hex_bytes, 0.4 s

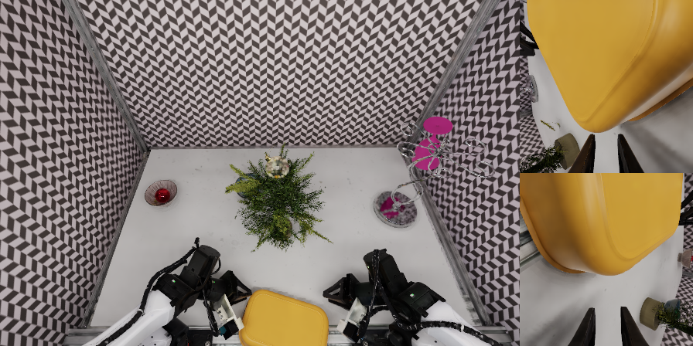R 179 822 204, -74 66 11, -60 -73 33, 22. L -61 818 209, 73 68 5, -64 71 -29, 21. Camera 881, -2 78 62, 100 2 0

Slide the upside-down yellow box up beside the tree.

87483E6A79F76A296FC7B79A90374973E68E5D5C9B
